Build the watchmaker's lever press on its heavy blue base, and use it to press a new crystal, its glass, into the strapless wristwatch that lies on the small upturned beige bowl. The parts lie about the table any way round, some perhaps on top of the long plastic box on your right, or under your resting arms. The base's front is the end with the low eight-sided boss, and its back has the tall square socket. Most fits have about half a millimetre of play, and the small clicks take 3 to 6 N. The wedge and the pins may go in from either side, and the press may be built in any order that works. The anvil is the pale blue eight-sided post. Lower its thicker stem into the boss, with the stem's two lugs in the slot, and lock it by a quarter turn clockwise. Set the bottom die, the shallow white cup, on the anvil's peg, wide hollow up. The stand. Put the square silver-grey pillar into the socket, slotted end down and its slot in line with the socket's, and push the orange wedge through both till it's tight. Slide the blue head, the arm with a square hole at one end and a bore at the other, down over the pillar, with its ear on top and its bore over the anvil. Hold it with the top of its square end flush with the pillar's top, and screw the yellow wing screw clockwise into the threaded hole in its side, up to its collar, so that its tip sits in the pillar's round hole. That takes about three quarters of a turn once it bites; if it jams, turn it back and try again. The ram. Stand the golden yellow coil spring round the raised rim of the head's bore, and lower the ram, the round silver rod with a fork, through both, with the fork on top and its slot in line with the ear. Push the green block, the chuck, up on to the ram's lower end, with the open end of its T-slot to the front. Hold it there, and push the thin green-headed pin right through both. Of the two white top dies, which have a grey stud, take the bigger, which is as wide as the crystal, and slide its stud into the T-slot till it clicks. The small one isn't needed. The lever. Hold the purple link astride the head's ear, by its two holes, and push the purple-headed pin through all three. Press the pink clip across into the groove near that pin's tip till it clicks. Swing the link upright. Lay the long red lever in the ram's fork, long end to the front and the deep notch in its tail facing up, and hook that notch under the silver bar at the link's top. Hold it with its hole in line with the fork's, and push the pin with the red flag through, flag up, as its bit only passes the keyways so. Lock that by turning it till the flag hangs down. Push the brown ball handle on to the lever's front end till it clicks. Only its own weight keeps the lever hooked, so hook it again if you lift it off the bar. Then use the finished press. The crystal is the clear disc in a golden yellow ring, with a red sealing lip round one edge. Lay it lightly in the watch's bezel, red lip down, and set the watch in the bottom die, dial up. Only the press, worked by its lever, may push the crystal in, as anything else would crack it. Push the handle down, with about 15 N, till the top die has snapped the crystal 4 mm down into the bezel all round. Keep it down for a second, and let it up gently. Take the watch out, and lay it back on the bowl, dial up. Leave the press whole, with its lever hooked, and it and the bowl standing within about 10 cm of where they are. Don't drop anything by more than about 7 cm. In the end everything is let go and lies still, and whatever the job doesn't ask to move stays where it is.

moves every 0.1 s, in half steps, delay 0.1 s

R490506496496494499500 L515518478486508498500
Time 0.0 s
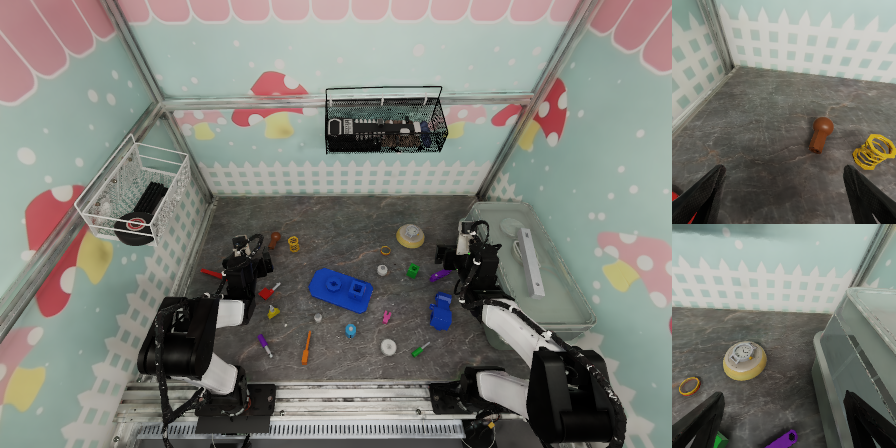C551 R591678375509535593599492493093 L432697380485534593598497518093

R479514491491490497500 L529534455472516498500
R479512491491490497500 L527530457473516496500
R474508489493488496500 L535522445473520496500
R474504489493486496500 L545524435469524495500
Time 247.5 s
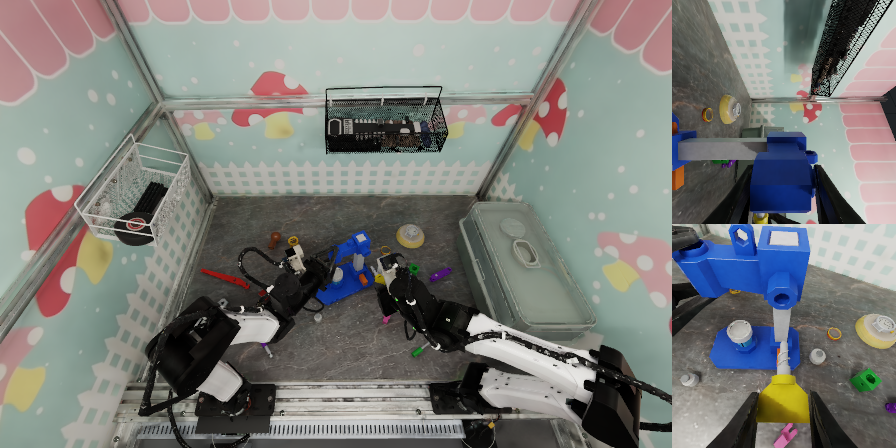C551 R531679343467555577591496542037 L501671362563497578498400498042

R486456509512500514490
R493474504507500510490
R497488500
hold
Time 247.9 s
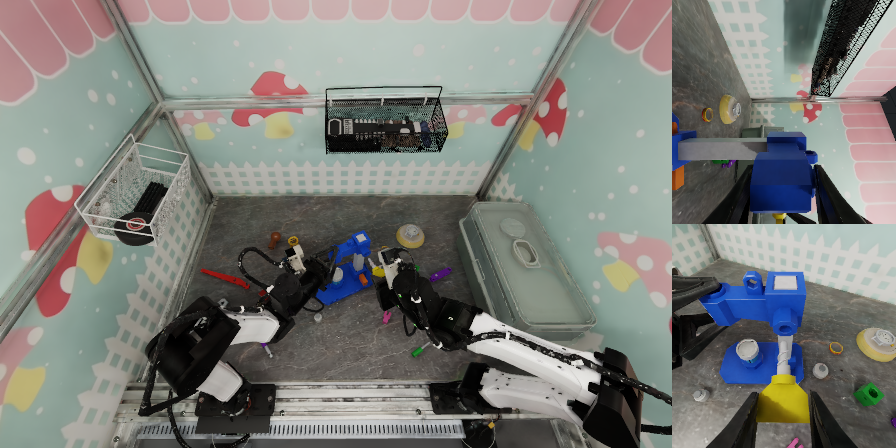C551 R529672345463549579591500542037 L501671362563497578498400498042

hold
R501504499
R501504499
R501504499
R501504499
R501504499
R501504499
R501504499
R501504499
R500502506
R499498510
R496498513
R495498511
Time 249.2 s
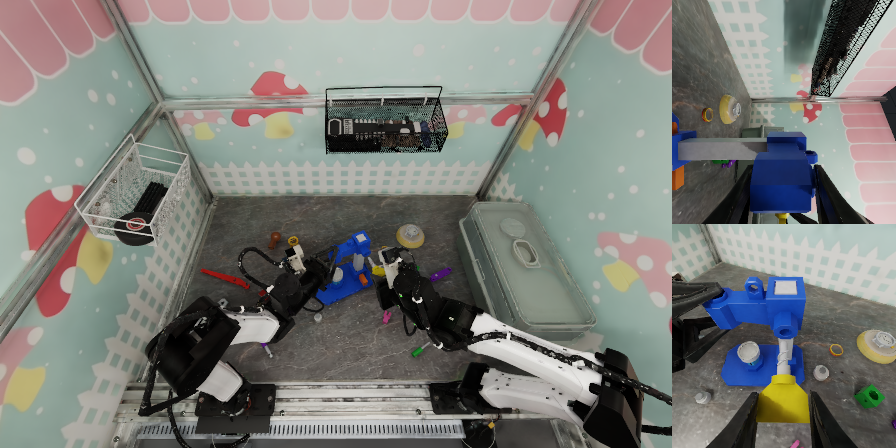C551 R529672345463548580591500542037 L501671362563497578498400498042

R497500509
R497502506
R497502506
R496500504
R496500504
R497500503
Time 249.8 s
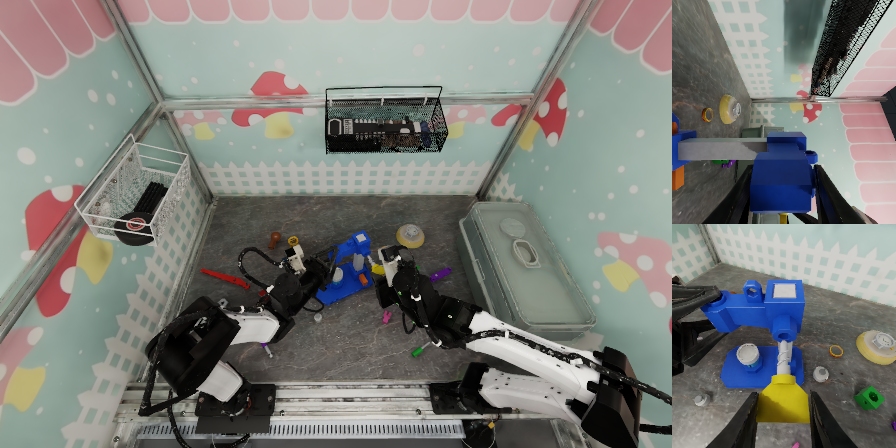C551 R529671346463548580591500542037 L501671362563497578498400498042

hold
hold
hold
hold
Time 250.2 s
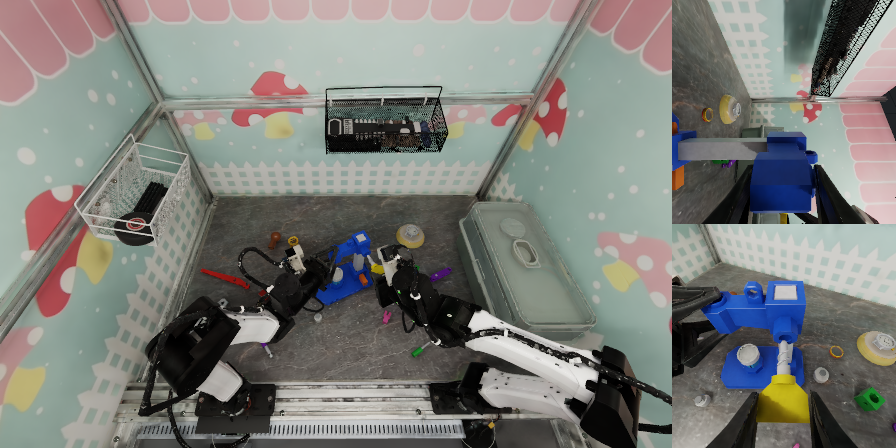C551 R528671346463548579591500542037 L501671362563497578498400498042

hold
hold
R500500503
R502498504499500499490
R502498504
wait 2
R501504499
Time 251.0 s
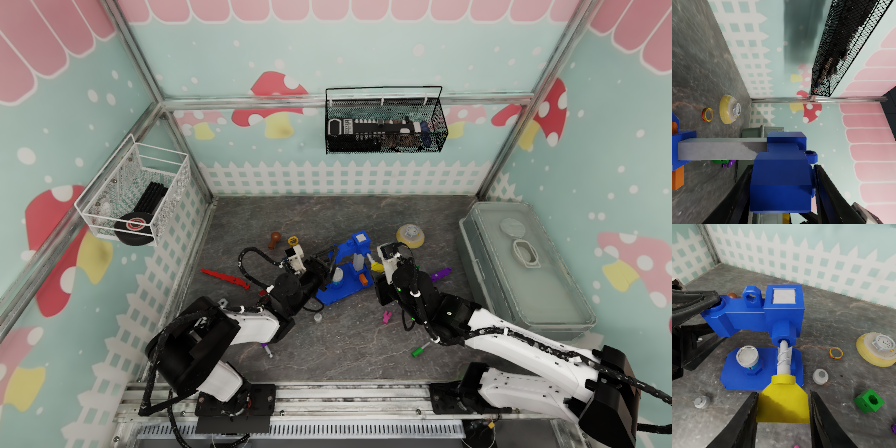C551 R528671347463548579591500542037 L501671362563497578498400498042

R501504499
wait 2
R497502503
R497500506
R495500509
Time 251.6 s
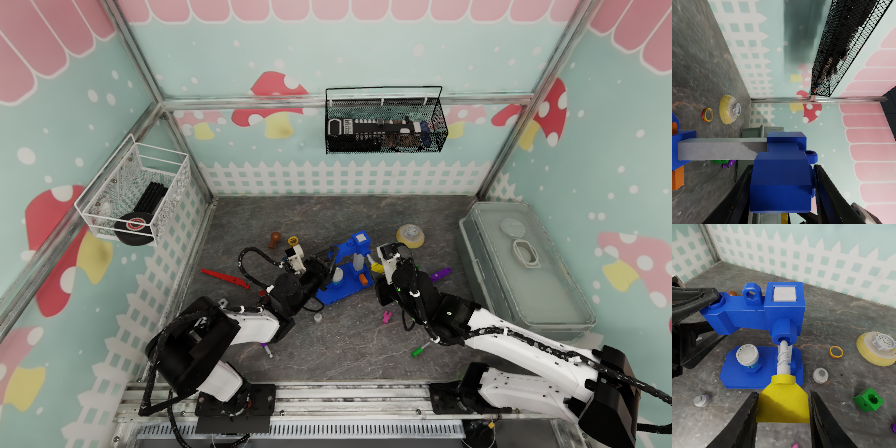C551 R528671347463549579591500542037 L501671362563497578498400498042

R493496510
R493492510
R493492510
R492492512
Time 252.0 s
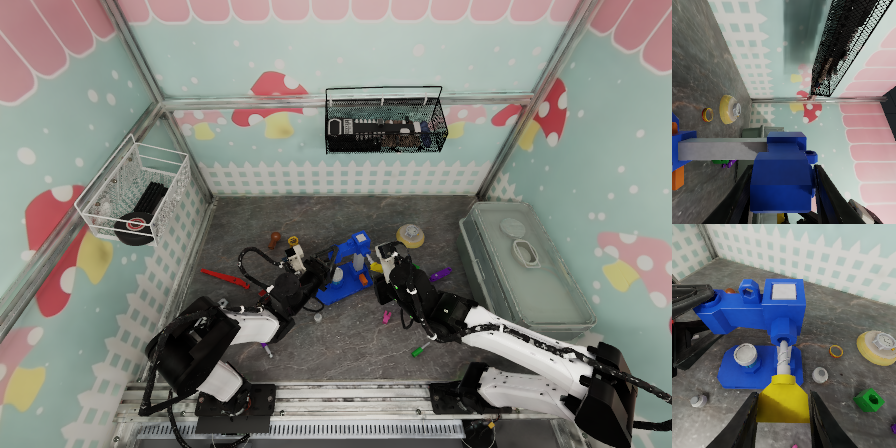C551 R528672348464550579591499542037 L501671362563497578498400498042

R490492513
R490492513
R492492512
R492492512
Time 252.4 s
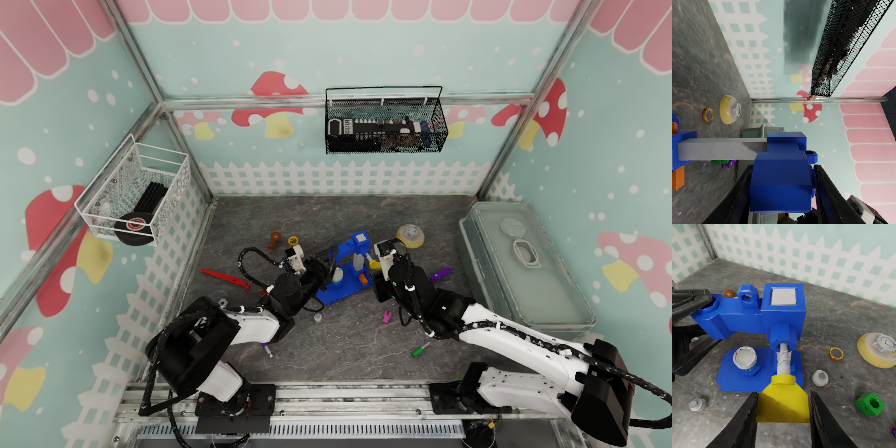C551 R527672349464550579591499542037 L501671362563497578498400498042

R492494512
R490494513
R492494512
R493494510
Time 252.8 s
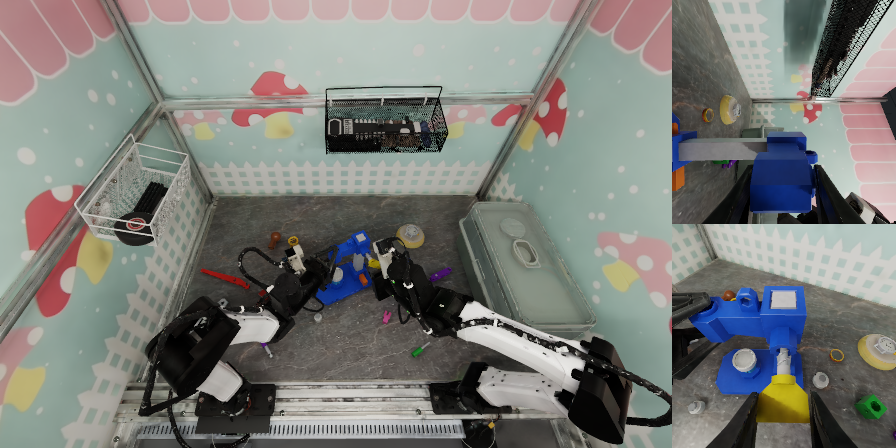C551 R527672350464550579591499542037 L501671362563497578498400498042

R492494509
R493494507
R493494507
R493494507
R493494507
R494494506
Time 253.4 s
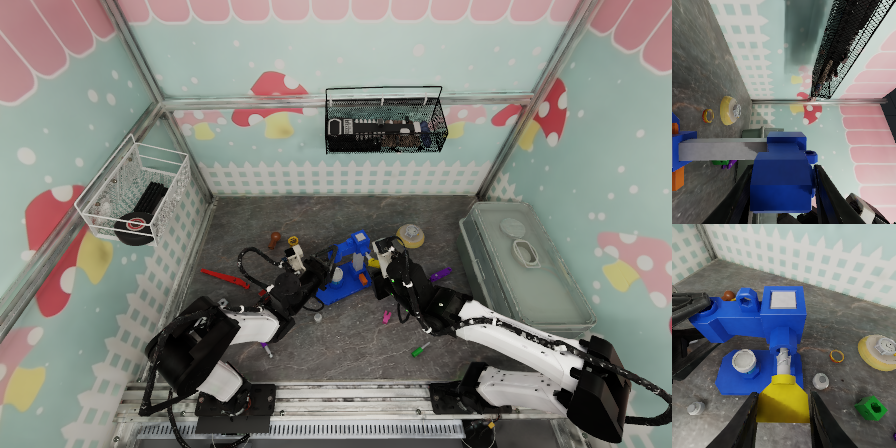C551 R527672351464550579591499542037 L501672363562497578498400498042

R496494504
R496494504
R496494504
R496494504
R496494504
R496494504
R496494504
R496494504
R496494504
R501498499
R505500491500500500490
R507500487
R509502481
R512500476
R513500471500498503490
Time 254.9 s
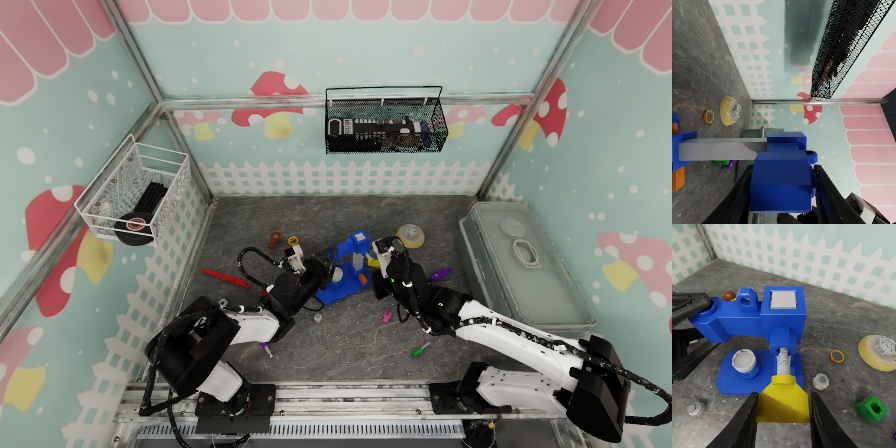C551 R527672351464550579591499542037 L501671363563497578498400498042

R516500471
R518504470
R514504474
R511502480
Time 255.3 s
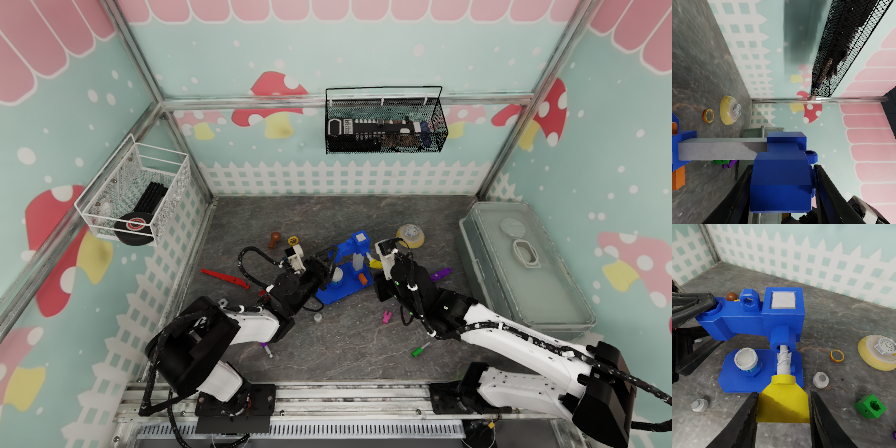C551 R528671349463549579590500543037 L501671362563497578498400497042

R511504483
R510504484
R510504484
R510504484
R510504487
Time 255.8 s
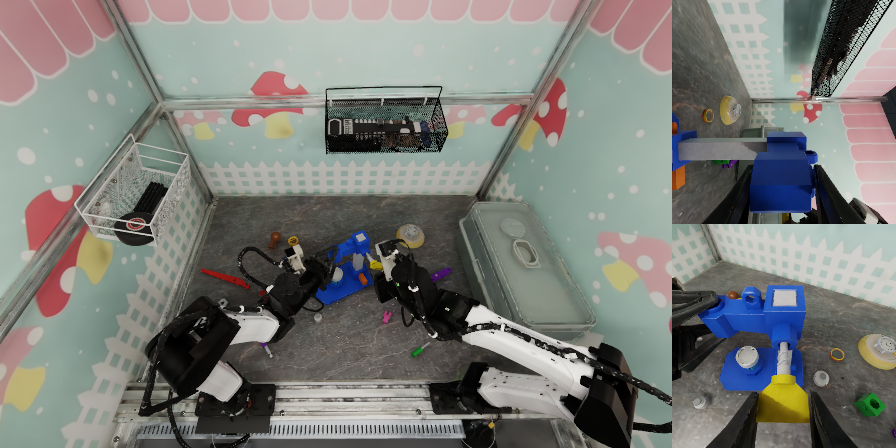C551 R528671348462549578590500543037 L501671362563497578498400497042

R510506493
R507510496
R506514497
R503512497
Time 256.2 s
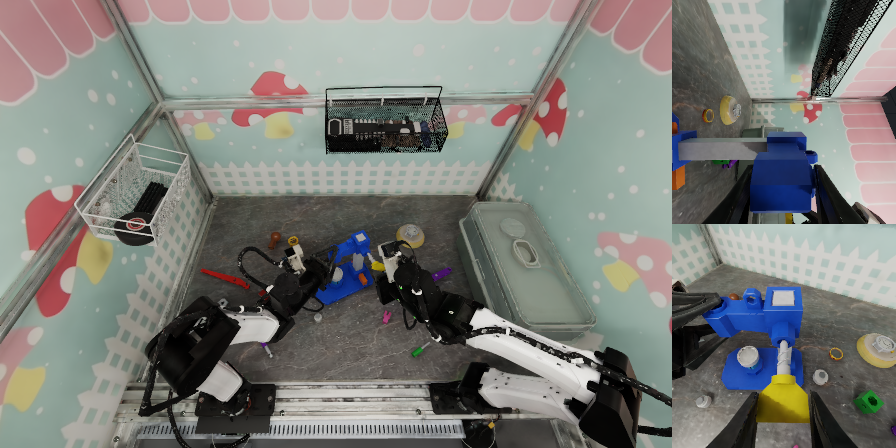C551 R529670347462549579590501543037 L501671362563497578498400497042

R501508499
hold
hold
hold
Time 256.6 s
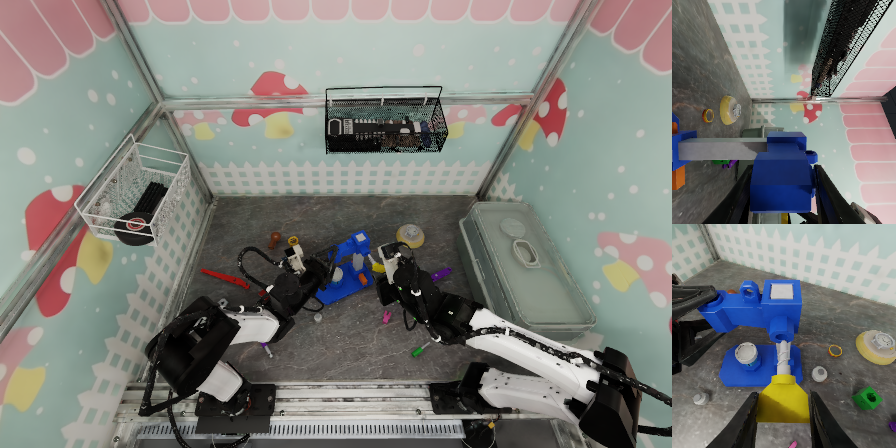C551 R529671347463550579591500542037 L501671362563497578498400497042

hold
R497500500501500501490
R494500500
R494500500
R494496503
R496496504
R496498504
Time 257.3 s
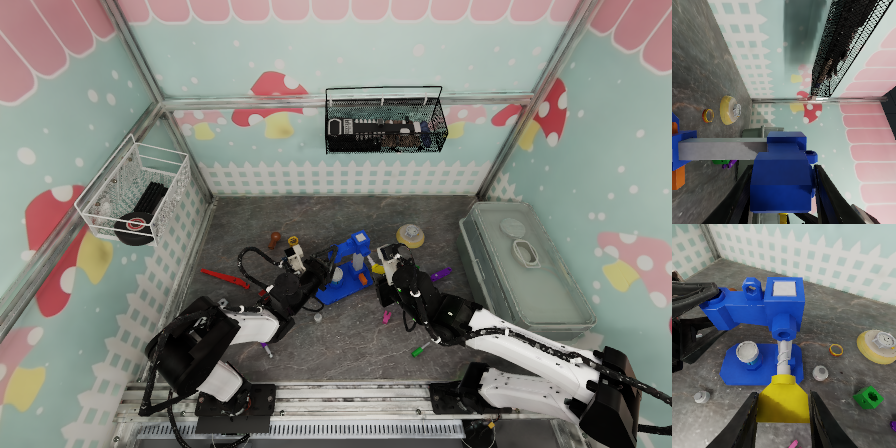C551 R529672346463550578590500543037 L501671362563497578498400498042

R497496503
R497496503
R497496503
R497496503
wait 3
